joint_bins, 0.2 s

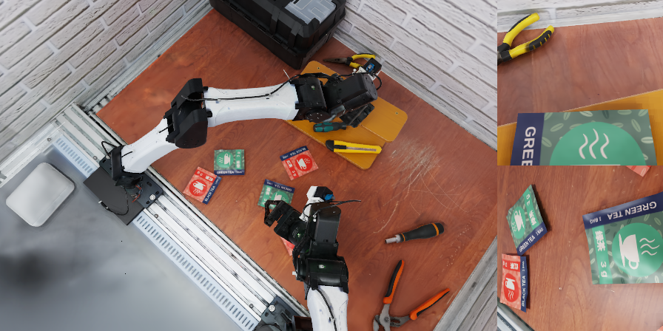R joints 37 62 33 -24 -24 36, 187 -85 111, 20 65 -73, 21 -76 -62, 88. L joints -39 136 128 -38 -25 -23, 529 -31 162, 75 -7 -66, -10 -100 -1, 76. Camera 32 -116 957, 22 20 -96, 66 -75 0

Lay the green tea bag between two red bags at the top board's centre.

128 128 128 128 128 128 255 128 128 128 129 127 128 208
